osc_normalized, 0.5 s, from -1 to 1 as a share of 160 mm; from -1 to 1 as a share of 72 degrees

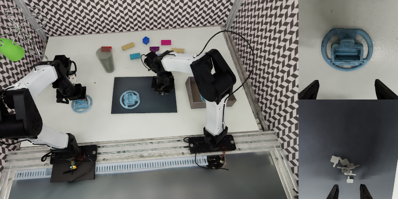R 273 -113 29, -2 -1 -100, -24 -97 2, 29. L 239 300 71, -2 -1 -100, 6 -100 1, 83. Camera -182 -31 836, 46 -1 -89, -7 -100 -2

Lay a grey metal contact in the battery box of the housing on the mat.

[0.001, 0.000, -0.025, -0.001, 0.002, -0.001, 0.39, 0.011, 0.003, -0.019, 0.006, 0.000, 0.002, -0.80]
